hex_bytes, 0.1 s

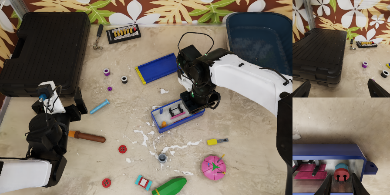R 138 670 315, 1 100 -1, 91 0 41, 33. L -276 584 335, -12 17 98, 99 -5 13, 93. Camera 703, -3 88 48, 100 4 0

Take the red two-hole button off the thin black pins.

7F88047F8800800800A5F800800800800800800000
